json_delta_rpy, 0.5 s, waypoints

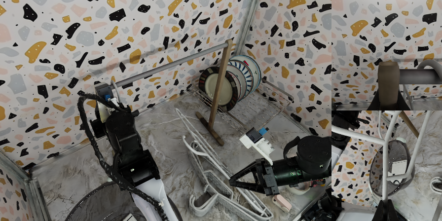R 214 71 342, 50 76 -42, 28 -60 -75, 6. L 568 249 416, 100 -7 -1, -7 -100 -1, 17. Camera 134 338 870, 52 -37 -77, -56 -83 1

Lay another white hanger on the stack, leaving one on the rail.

{"right": {"position": {"x": -38.8, "y": -77.5, "z": -165.3}, "rotation": {"roll": -42.4, "pitch": 1.1, "yaw": -0.3}, "grip": 0.00}, "left": {"position": {"x": 0.0, "y": 0.3, "z": 0.0}, "grip": 0.00}}
